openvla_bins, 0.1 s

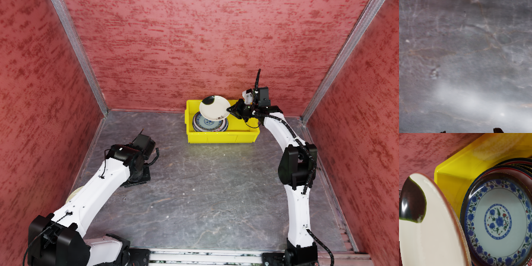R 144 -110 1001, -66 -11 74, 61 50 61, 5. L -242 176 782, -25 42 87, 94 -13 33, 30. Camera 883, 4 -63 -78

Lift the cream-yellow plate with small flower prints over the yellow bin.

128 128 128 128 128 128 0 117 135 128 120 118 143 77
